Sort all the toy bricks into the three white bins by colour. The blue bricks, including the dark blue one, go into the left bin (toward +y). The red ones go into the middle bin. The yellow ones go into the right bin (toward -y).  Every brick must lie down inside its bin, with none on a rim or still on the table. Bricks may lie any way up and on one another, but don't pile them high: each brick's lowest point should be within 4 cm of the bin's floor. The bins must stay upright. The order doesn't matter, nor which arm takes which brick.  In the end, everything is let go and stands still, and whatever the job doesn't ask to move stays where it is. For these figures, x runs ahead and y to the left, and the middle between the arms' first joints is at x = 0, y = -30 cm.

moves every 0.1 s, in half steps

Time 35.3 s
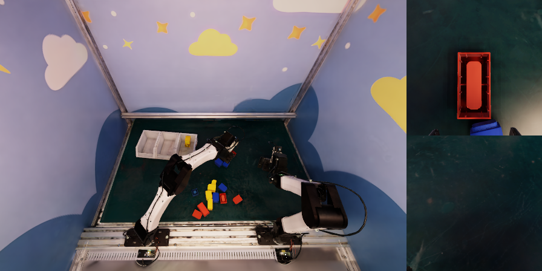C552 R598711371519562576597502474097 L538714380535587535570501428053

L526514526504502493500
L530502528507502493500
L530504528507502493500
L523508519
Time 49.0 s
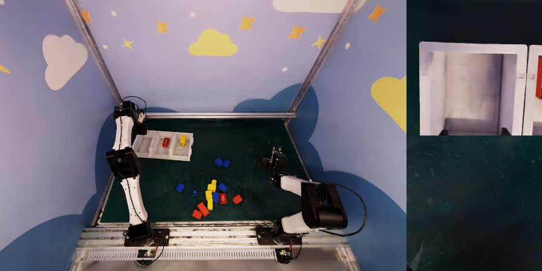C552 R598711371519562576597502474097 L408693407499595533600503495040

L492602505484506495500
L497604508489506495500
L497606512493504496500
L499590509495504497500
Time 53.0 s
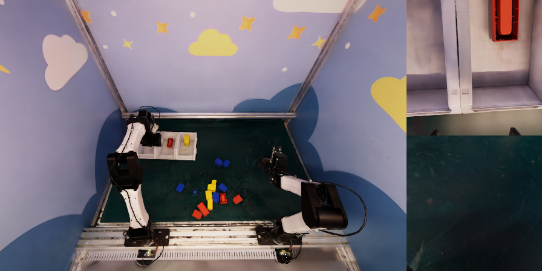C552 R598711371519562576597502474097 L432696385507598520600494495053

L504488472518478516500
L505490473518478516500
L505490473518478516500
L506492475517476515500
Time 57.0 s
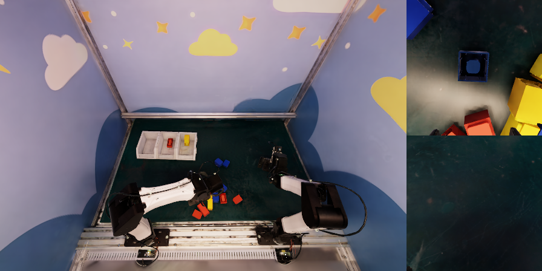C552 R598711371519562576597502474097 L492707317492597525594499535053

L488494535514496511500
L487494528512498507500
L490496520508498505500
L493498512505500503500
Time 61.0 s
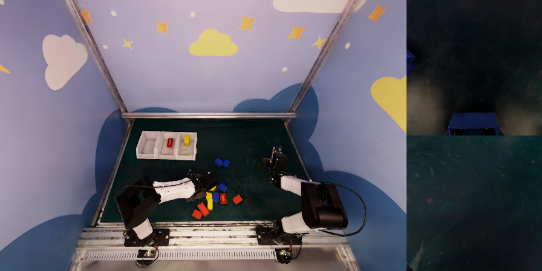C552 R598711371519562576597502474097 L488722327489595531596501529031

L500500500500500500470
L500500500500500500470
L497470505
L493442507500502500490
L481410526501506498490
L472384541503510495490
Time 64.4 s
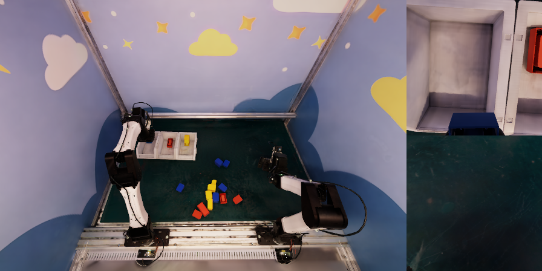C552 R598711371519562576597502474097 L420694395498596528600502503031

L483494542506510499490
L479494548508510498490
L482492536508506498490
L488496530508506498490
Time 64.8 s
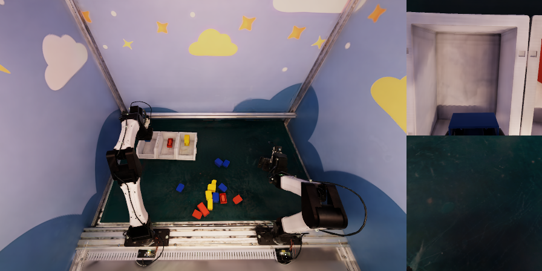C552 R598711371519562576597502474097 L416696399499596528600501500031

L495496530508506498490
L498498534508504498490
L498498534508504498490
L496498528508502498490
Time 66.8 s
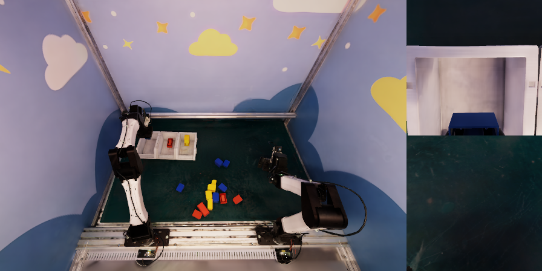C552 R598711371519562576597502474097 L415699406501595531600501497031

L500498496
L501492498
L501492498
L500492500
L500492500
L500492500
L500492500
L500492500
L498492499
L498492499
L500492500
L500492500
L499512506
L496532514507500500490
L495552523509502501490
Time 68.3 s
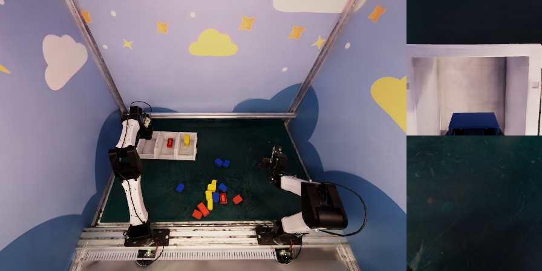C552 R598711371519562576597502474097 L414702406501595531600500497031

L496568528510502499490
L497546531512502500490
L498546534512502500490
L499552532510502499490
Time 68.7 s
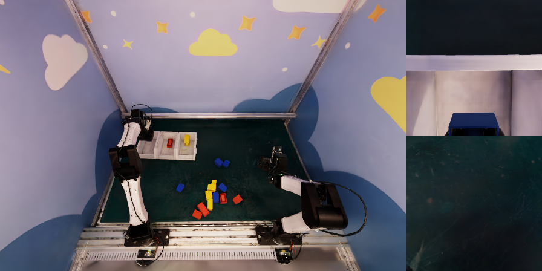C552 R598711371519562576597502474097 L414707408501594535600501497031

L500560531507502500490
L501558522
L500560519
L502568515
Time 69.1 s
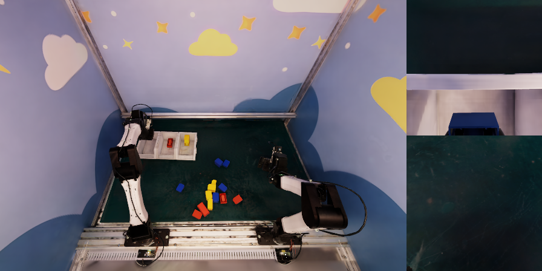C552 R598711371519562576597502474097 L414708411500592540600501496031

L504574512
L505574510
L505570510
L505568510497502498490
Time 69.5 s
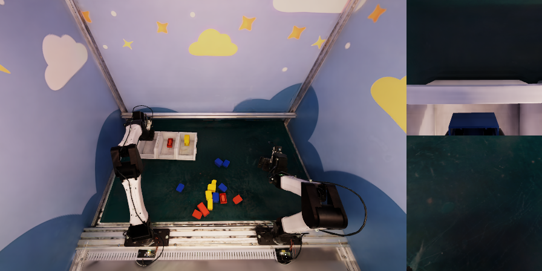C552 R598711371519562576597502474097 L413711413500592540600501496031

L504566512
L506562509
L506560506
L506556501494502499490
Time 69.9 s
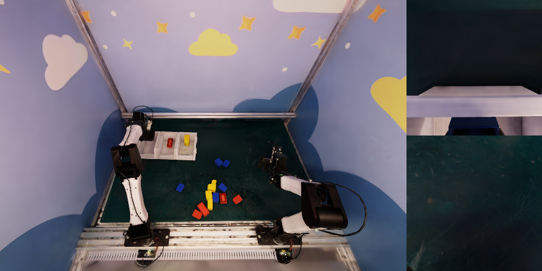C552 R598711371519562576597502474097 L413713414500591541600501496031

L506554501494502499490
L507554500494502499490
L507554500494502499490
L507550497494502499490
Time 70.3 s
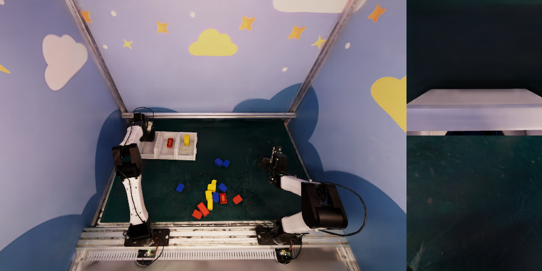C552 R598711371519562576597502474097 L413717414501592540600501496031

L506532499
L502510501
L501494506
L501492503
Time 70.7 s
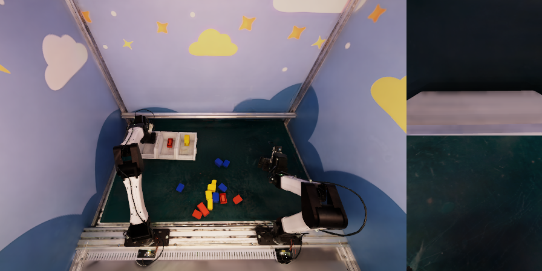C552 R598711371519562576597502474097 L413720414501592538600500496031

L500492500
L500492500
L500494500
L501494498
L500494500
L500494500
L500494500
L500494500
L500494500
L500494500
L500494500
L500494500
L500494500
L500494500
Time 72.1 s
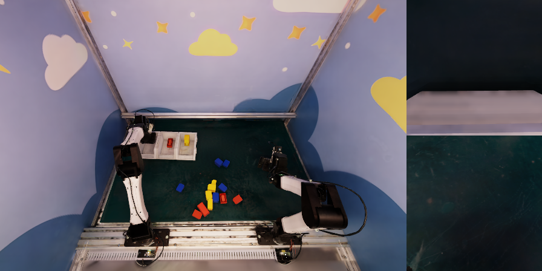C552 R598711371519562576597502474097 L413720413501592538600500496031

L499494502
L499494502
L499492502500500500514
L499492502500500500509
L499464490502500501508
L499442478
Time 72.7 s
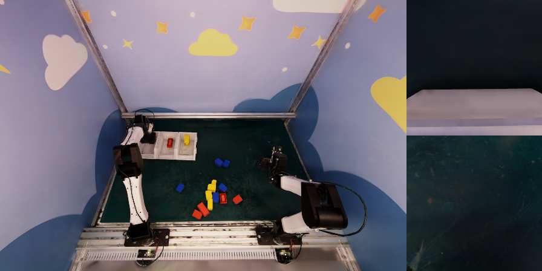C552 R598711371519562576597502474097 L414719413501593538600500496040

L499404460
L499376445
L506374433
L511386422
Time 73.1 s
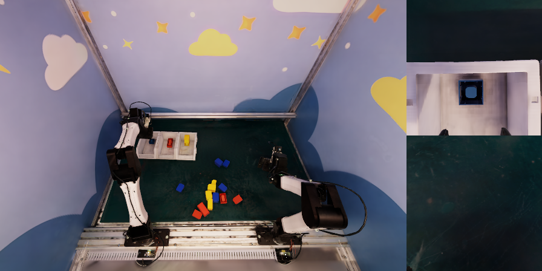C552 R598711371519562576597502474097 L415698408500590543600502495040

L526430417489500498500
L540466417485500498500
L554498421483500497500
L564510427485500498500
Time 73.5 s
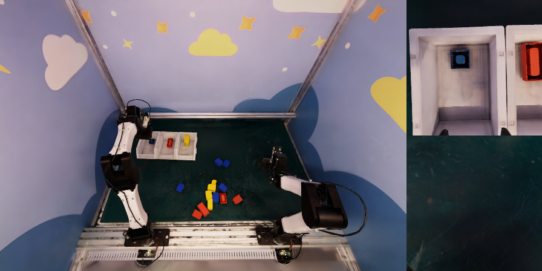C552 R598711371519562576597502474097 L420688396502592540600501493040

L570514433489498498500
L564510439493496500500
L560512446496494502500
L557514453498492503500
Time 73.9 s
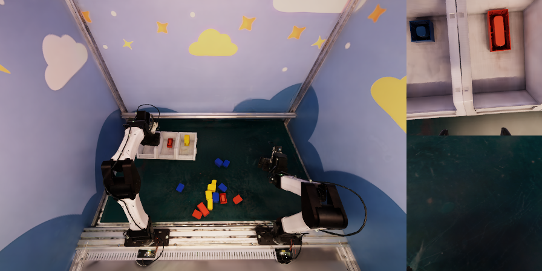C552 R598711371519562576597502474097 L433689385504594535599500490040

L558518456499492502500
L558520456499492502500
L558520456501492503500
L557520458501492503500
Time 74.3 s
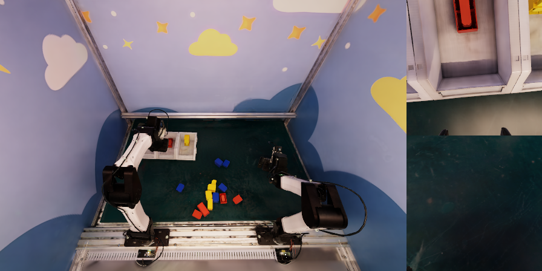C552 R598711371519562576597502474097 L445691377505594533599499488040

L559520459501492503500
L557520458498490503500
L557522458498490503500
L555522457498490503500
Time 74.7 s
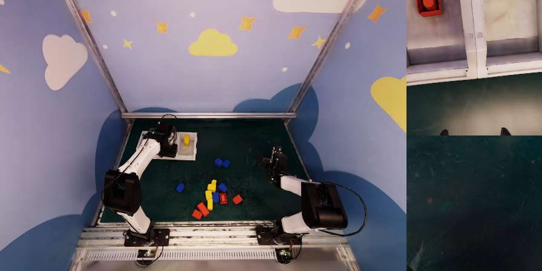C552 R598711371519562576597502474097 L457692370505595532599499486040

L555524454498490503500
L555524454498490503500
L555524454498488503500
L555524454500488504500
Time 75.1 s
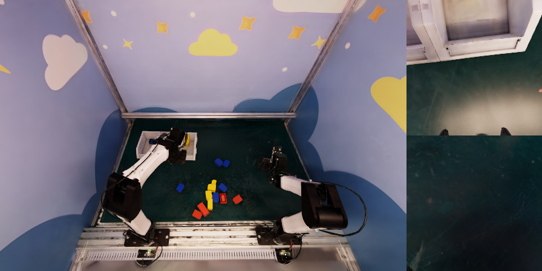C552 R598711371519562576597502474097 L469694361506595531599499485040

L552524455500488504500
L552524455500488504500
L552524455498488503500
L552524455498488503500
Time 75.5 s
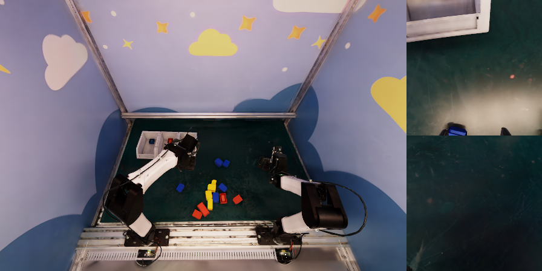C552 R598711371519562576597502474097 L481696353506595530599499484040

L552526455497488505500
L550530454499488506500
L549532453496488507500
L549536453495488508500
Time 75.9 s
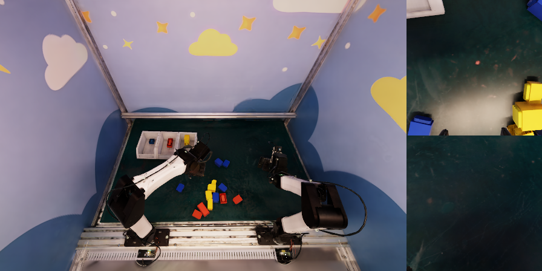C552 R598711371519562576597502474097 L492696345509595530598497482040

L547540454494488510500
L549542455493488512500
L548536461495488511500
L541530469498488511500
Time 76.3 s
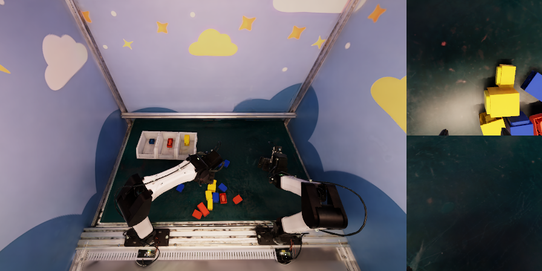C552 R598711371519562576597502474097 L503699337508596527598497482040

L529528476498488511500
L510526487498488511500
L505526492498488511500
L503526492500490512500
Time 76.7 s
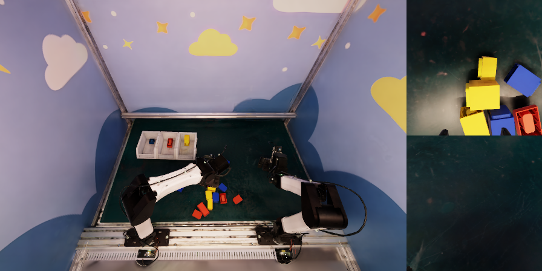C552 R598711371519562576597502474097 L508700333508596527599496483040

L505526492500492512500
L506528490500494512500
L503526492499494513500
L500526496499494513500
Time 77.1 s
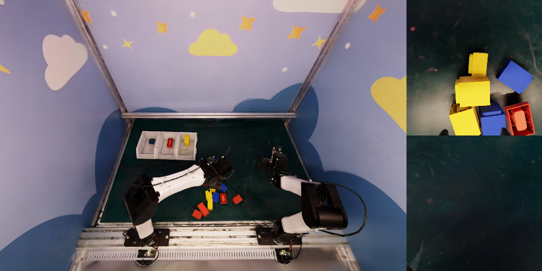C552 R598711371519562576597502474097 L511700331508596526598496483040

L500526496500494512500
L499528494500494512500
L495526497500492512500
L492526502500492512500
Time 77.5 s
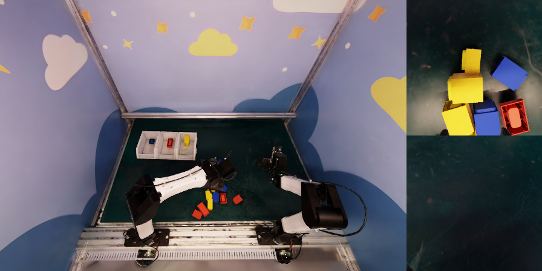C552 R598711371519562576597502474097 L513701330508596526598496483040

L490524505500492512500
L488524504500494512500
L488524504500494514500
L488526504500494514500
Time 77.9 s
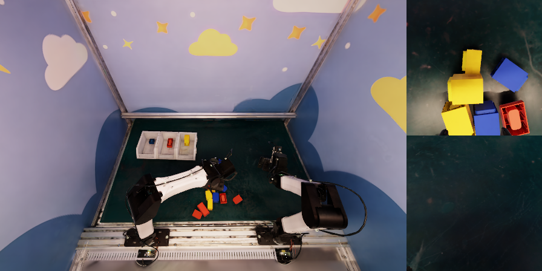C552 R598711371519562576597502474097 L513702330507596526599497485040

L488522504500496512500
L490512501500498507500
L493502500
L496502500
